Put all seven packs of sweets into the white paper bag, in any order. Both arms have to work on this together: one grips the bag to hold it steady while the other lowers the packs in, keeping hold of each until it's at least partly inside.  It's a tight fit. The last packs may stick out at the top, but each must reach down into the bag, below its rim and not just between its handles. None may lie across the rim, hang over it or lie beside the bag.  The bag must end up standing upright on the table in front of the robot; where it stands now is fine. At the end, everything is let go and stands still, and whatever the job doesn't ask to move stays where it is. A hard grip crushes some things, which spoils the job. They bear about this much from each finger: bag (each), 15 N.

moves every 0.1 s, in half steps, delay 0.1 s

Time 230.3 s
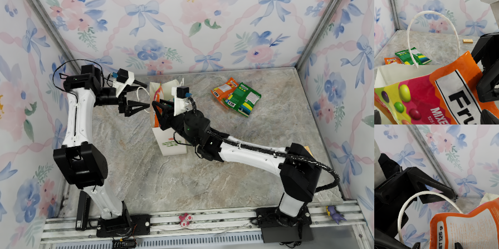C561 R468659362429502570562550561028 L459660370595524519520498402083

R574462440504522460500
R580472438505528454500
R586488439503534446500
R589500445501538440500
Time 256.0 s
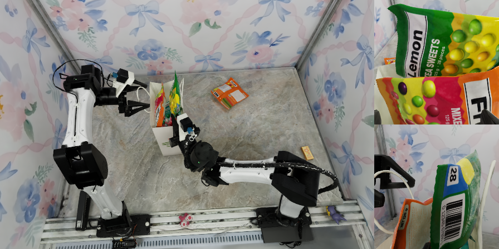C561 R482665354458483589590506544012 L459660370595524519520498402083

R506516498
R504520498
R504522498
R502520500
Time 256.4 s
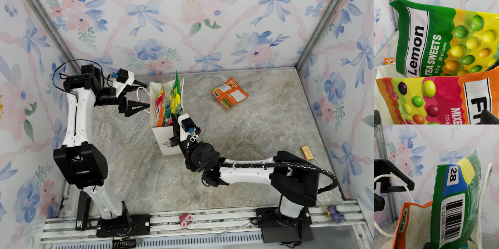C561 R483665354458482589590507544012 L459660370595524519520498402083

R500512500
R498512500
R496512500
R496510500
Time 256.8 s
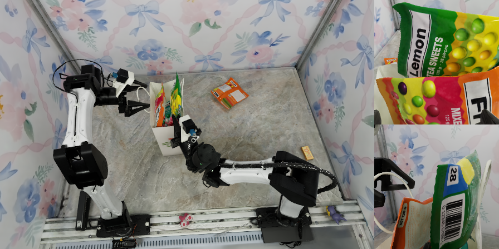C561 R483665354457481588589507545012 L459660370595524519520498402083

R496510500
R496510500
R498510502
R498510502
R498510500
R496510500
R496510500
R498510500
R498508500
R498510500
R498508500
R498508500
R498508500
R498508500
R498506500498500496521
R498506502498500496521
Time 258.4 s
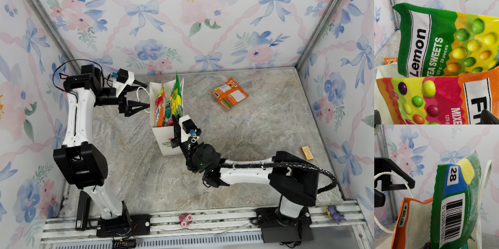C561 R483665353457481588589507545016 L459660370595525519520498402083

R502504504498502498512
R508502508
R526498473496504498500
R544492438494504496500
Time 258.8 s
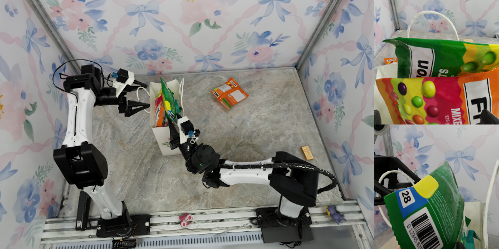C561 R482666352454481587588506547032 L459660370595525519520498402083

R573472408479506487500
R592438393465508482500
R632416435465514482500
R665428481467518478500
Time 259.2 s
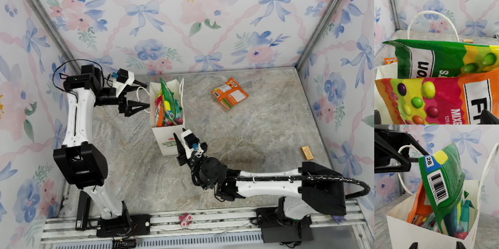C561 R489666337449498586586498551032 L459660370595524519520498402083

R670474542476522471500
R662510573482518465500
R631536594489512455520
R604550600491504449520
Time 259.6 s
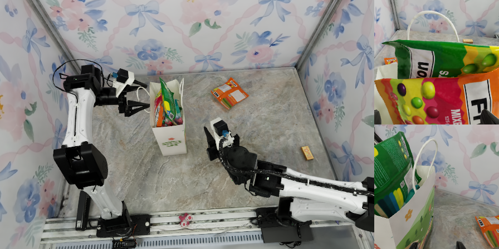C561 R515663343460517590590490542037 L459660370595525519520498402083

R562564602493498440511
R534566606496494434500
R512564609500492428500
R505546616506494430500
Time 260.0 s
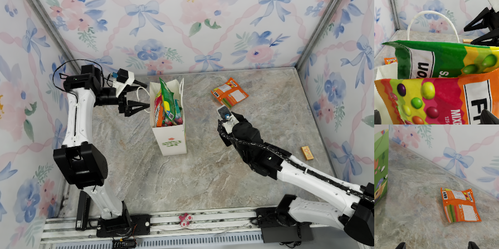C561 R529682361475541588582461541052 L459660370595525519520498402083

R501516622514496435500
R497500628518498437500
R493498628522500437500
R495500628524502433500
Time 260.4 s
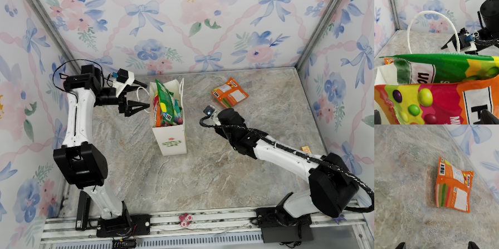C561 R530703376492557582557435551052 L459660370595525519520498402083

R495504626524504431500
R493506624526506429500
R493512618526508435500
R496520610527508441500
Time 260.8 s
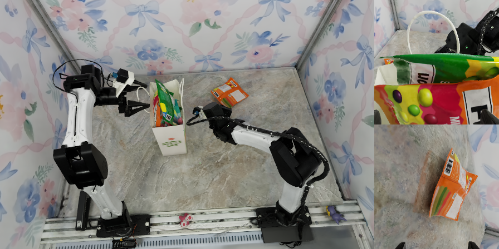C561 R528718391512559580524420555052 L459660370595525519520498402083

R499508586528510464500
R502492566529510484500
R499456550530510500500
R495432548532510508500
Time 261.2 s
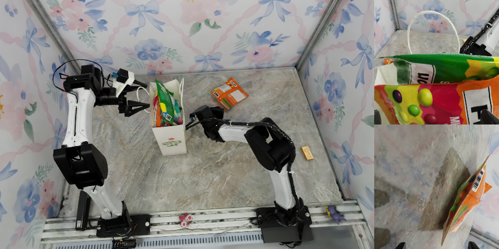C561 R528733398524555580503417556052 L459660370595525519520498402083

R495426544529510510500
R496430540527510510500
R498432538527510510500
R498432538525510509500
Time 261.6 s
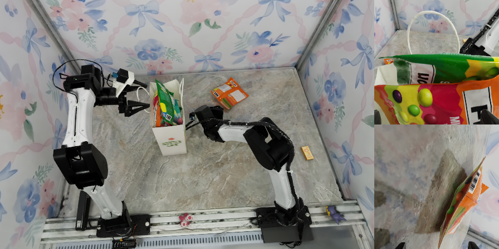C561 R528732399524553581503416554052 L459660370595525519520498402083

R496440532524508509500
R499456522518506507500
R499474510510502505500
R498484504
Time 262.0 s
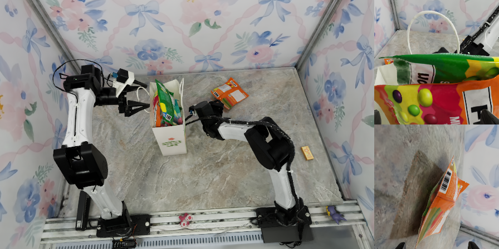C561 R528726403525546585508411546052 L459660370595525519520498402083

R498490500
R498490500
R500492500
R498492500
R498492500
R498492500
R498494500
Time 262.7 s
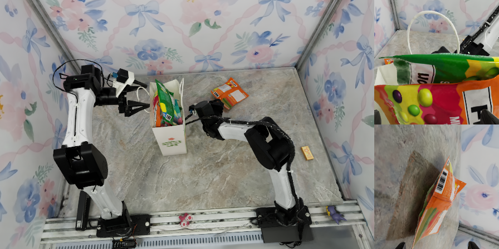C561 R528725404525545586508411545052 L459660370595525519520498402083

R498496498
hold
hold
R500504498
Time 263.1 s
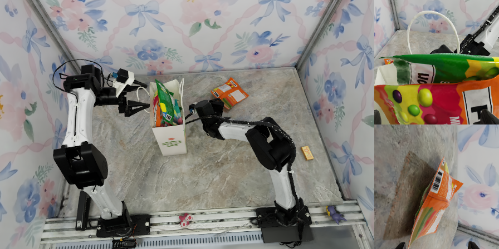C561 R527724404525545586509411544052 L459660370595525519520498402083

R500504498
R500504498
R500504498
R500504498
R507528512
R514552527500502500500
R516566537
R514580539
R506576538
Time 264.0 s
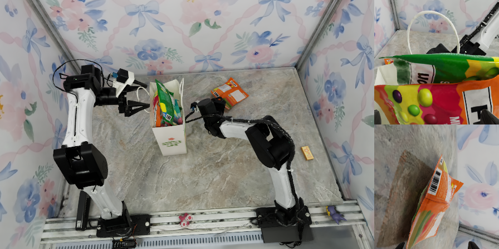C561 R530727407526544586511410543052 L459660370595525519520498402083

R500556540
R501538552
R505532560
R510534563
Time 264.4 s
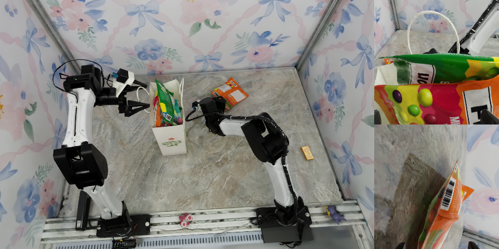C561 R532731413526544586511410543052 L459660370595525519520498402083

R513540559
R508540541494496498500
R503540526494496496500
R499536512494496496495
